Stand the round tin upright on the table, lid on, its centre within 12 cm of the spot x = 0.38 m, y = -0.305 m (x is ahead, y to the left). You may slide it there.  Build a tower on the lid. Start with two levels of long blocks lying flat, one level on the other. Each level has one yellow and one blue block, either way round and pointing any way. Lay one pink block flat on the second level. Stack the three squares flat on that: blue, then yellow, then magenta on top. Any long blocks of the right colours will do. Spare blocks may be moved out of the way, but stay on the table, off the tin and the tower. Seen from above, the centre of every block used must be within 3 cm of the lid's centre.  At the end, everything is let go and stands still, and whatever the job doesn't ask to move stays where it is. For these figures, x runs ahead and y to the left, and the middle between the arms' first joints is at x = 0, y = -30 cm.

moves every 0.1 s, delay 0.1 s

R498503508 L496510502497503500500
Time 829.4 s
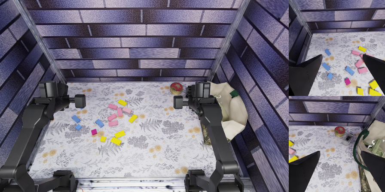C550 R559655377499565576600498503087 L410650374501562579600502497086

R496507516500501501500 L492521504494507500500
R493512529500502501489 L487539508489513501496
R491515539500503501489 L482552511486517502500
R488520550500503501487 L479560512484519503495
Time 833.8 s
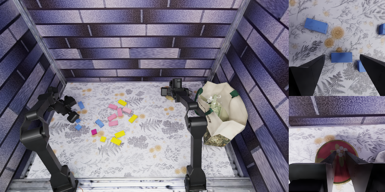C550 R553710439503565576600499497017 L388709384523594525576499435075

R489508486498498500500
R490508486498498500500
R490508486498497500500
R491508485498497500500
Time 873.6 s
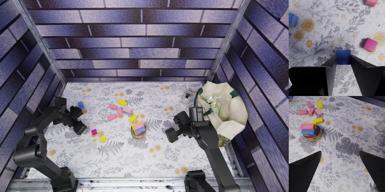C550 R541681350467577555586501552082 L407708366523594526576499435025

L566488492500509500500
L565488492500509500500
L565487492500509500500
L566486493500509500500
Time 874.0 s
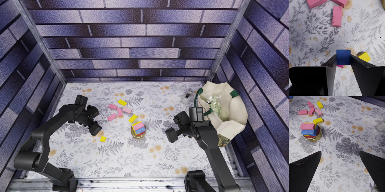C550 R541681350467577555586501552082 L434703362525594523567500426025

L566486493500509500500
L565487492500509500500
L564487492500509500500
L565486492500509499500
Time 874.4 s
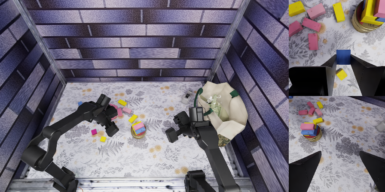C550 R541681350467577555586501552082 L457699360527594519558500419025

L562487493500509500500
L559487493500508500500
L545490495500506500500
L531493497500504500500
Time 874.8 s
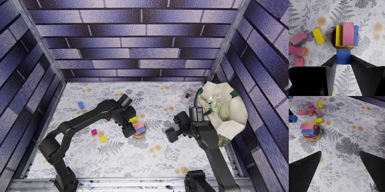C550 R541681350467577555586501552082 L481694357529594516548500412025

L514497499
L504498500
hold
hold
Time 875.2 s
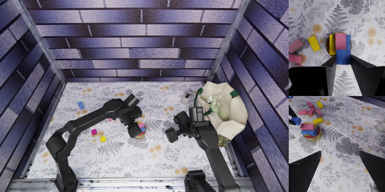C550 R541681350467577555586501552082 L486693356530594515546500411025

hold
hold
L506501503
L512503507
L515507510
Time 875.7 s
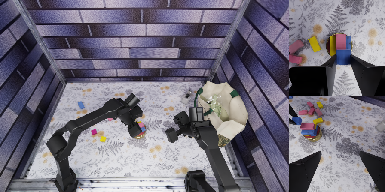C550 R541681350467577555586501552082 L488694357530594515546500411025

L516510510
L510511506
L505510502
L501507501500499500517
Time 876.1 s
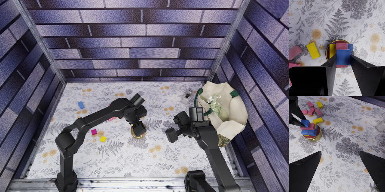C550 R541681350467577555586501552082 L492697360530594515546500411025

L500503501500499500517
L499491500500500500510
L499482499
L483479495500507500500
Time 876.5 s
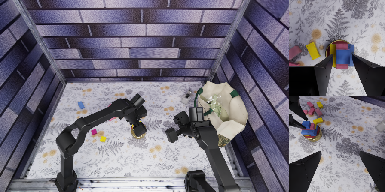C550 R541681350467577555586501552082 L492696360529594515546500411041

L468481492501513500500
L451495488501520500500
L445507487500522500500
L443519485500523501500
